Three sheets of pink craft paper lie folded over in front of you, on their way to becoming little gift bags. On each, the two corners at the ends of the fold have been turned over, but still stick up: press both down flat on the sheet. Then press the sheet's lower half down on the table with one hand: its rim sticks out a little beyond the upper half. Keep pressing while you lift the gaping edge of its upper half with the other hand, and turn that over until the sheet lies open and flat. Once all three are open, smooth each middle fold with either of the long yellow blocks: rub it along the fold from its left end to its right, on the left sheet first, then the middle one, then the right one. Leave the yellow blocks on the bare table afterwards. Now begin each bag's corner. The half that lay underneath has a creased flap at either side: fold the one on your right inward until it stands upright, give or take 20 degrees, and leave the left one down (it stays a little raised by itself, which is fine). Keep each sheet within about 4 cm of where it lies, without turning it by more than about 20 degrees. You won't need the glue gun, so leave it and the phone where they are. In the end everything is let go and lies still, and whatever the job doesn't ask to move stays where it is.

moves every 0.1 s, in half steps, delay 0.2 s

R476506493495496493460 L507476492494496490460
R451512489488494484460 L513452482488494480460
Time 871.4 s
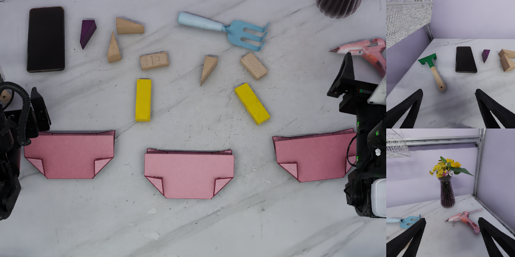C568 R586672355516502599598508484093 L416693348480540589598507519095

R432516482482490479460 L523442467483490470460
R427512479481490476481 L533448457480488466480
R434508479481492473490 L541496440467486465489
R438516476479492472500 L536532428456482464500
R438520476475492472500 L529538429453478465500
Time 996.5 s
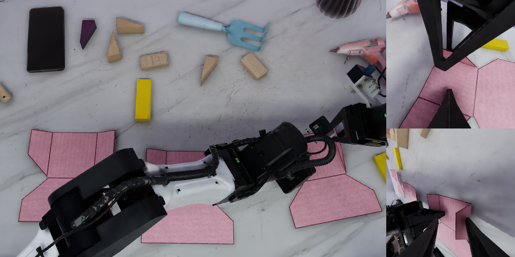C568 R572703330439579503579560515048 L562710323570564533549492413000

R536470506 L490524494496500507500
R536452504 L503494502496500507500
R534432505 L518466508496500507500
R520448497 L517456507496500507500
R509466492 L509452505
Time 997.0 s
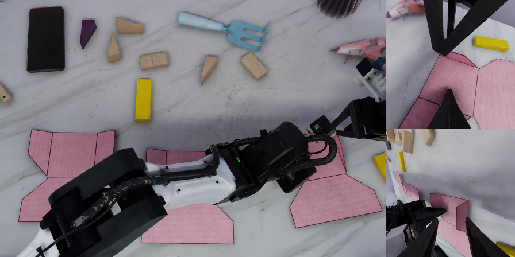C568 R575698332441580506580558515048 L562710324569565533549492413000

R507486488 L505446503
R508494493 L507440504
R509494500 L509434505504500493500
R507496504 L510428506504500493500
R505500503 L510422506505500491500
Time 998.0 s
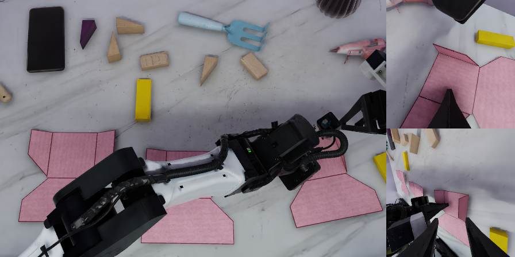C568 R577692331441581504580558515048 L562710324563572529550492414000

L514422508508500486500
L514422508508500486500
L517424510509500484500
L521428512510500483500
L521442512509500484500
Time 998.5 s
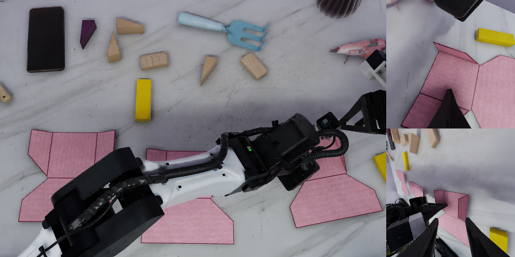C568 R577692331441581504580558515048 L561709323561573529550492414000

L517462510507500488500
L514480508505500491500
L510492506503500495500
L507496504
L505498503
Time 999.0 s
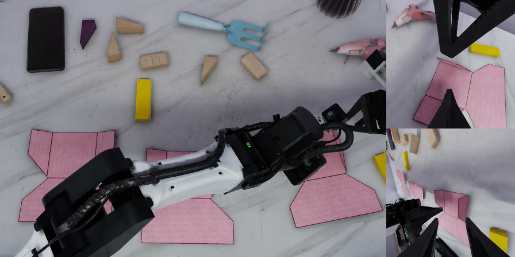C568 R577692331441581504580558515048 L563701324566569531549492413000

hold
L500506500
L498508499
L498510499
L498508499
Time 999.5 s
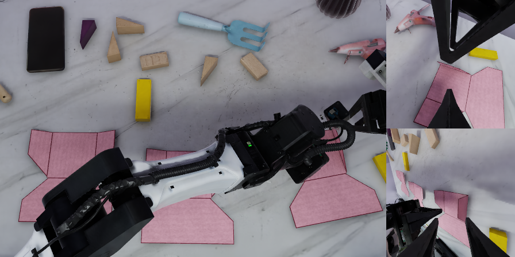C568 R577692332441581505580558516048 L564700325567567532549492413000

L498508499
L498508499
L498508499
R478486494500502500500 L477490496499502502500
R458470490500504500500 L456474493499504502500
R435468484500508500500 L430470486499508502500
R417466481502508501500 L417460488501508498500
R412476480502510501500 L414462490502508497500
R415486484501512503500 L416474490503510495500
R416490487501514503500 L417488485502512497500
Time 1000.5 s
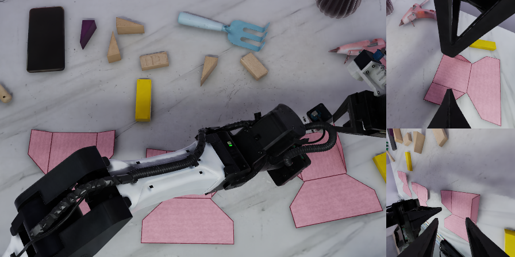C568 R569689329442582505581557514048 L554698323566569529548492412000

R416490490503514504500 L416494482499512497500
R416488490504516505500 L417494481500512496500
R417488492505516503500 L419488482501512494500
R417490492505516503500 L420488480503514495500
R418490495505516503500 L421488481503514495500
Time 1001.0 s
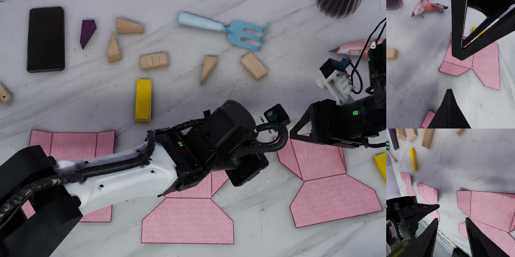C568 R552689324443582506582557509048 L536697321567569527544491411000

R422492495504516500500 L420490480502514497500
R424492496504518500500 L416494478500514496500
R426500497507518499500 L417496476499514497500
R429510496507518499500 L416500473499516497500
R452508503507516499500 L445502476499514497500
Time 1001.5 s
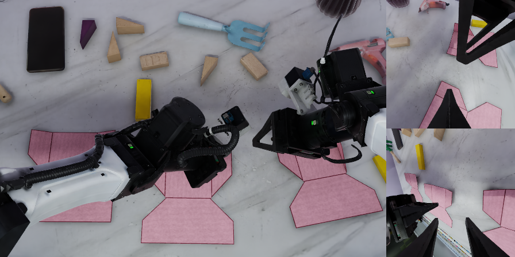C568 R536689320443582507582557505048 L519695319569568524540492409000

R466516511509516500500 L448508473498514499500
R478524515511514501500 L452514471498514499500
R476532510509510500500 L446516470496512500500
R479522509508508502500 L458510476497508498500
R483520513508506502500 L471512479498508499500
